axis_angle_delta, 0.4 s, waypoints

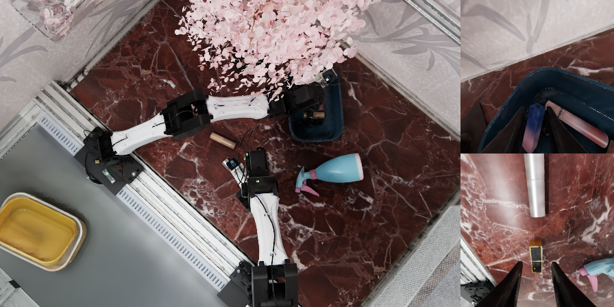R 196 -99 61, 1 1 -100, 99 -15 1, 46. L 581 -2 56, 82 3 -58, -16 -95 -28, 32. Camera 83 -92 1336, 12 10 -99, 67 -74 1

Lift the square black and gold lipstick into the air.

right position: -0.1 -0.3 -4.1; rotation: 0.08 0.00 1.00 1.8; gripper: 4.6
left position: -3.4 -0.1 7.4; rotation: -0.49 -0.30 -0.82 7.8; gripper: 3.2
